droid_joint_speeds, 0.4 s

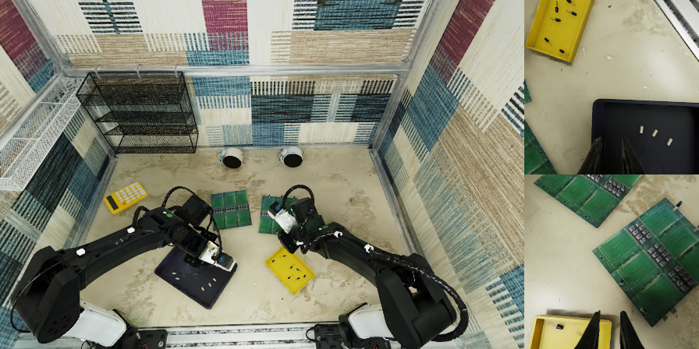R joints 27 78 39 -15 -9 -16, 288 -134 72, 44 41 -80, 70 -71 3, 18. L joints -38 86 58 -48 26 83, 194 64 97, -10 -48 -87, -85 50 -18, 19. Camera -127 -61 884, 63 -1 -77, -3 -100 -1

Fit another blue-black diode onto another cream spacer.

[0.14, 0.09, 0.17, -0.70, 0.17, -0.13, 0.80, -0.26, 0.04, -0.02, -0.06, -0.45, -0.06, 0.80]
